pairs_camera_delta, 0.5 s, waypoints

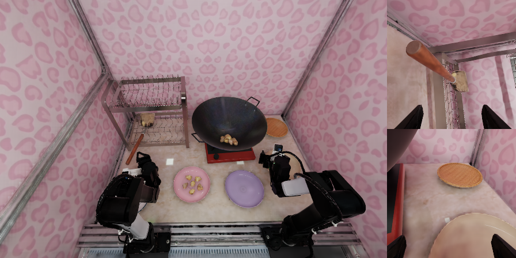R 437 138 893, 28 -50 82, 96 12 -26, 94. L -287 158 864, -58 -49 65, 5 -82 -57, 69. Camera 871, -3 -66 -75

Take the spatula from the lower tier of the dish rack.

L: position x=-30 y=+20 z=+13 rotation rx=+7.0 ry=+1.0 rz=-15.6 grip=-1
